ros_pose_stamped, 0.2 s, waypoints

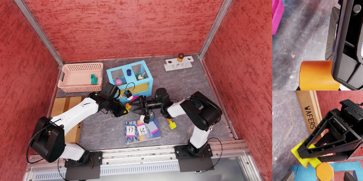R 241 18 124, -1 99 -15, 24 14 96, 60. L 231 64 103, 6 -54 -84, -84 -49 25, 27. Camera -119 4 887, 53 -1 -85, -6 -100 -2
right_pose: {position: {x: 0.2409, y: 0.0184, z: 0.1240}, orientation: {x: -0.087, y: -0.752, z: -0.648, w: 0.083}}
right_gripper: {position: 0.0602}
left_pose: {position: {x: 0.2315, y: 0.0637, z: 0.1030}, orientation: {x: 0.847, y: -0.450, z: 0.160, w: 0.232}}
left_gripper: {position: 0.0275}

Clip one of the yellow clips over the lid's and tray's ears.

right_pose: {position: {x: 0.2470, y: 0.0268, z: 0.1284}, orientation: {x: -0.087, y: -0.749, z: -0.653, w: 0.072}}
right_gripper: {position: 0.0613}
left_pose: {position: {x: 0.2315, y: 0.0638, z: 0.1029}, orientation: {x: 0.848, y: -0.450, z: 0.160, w: 0.231}}
left_gripper: {position: 0.0170}
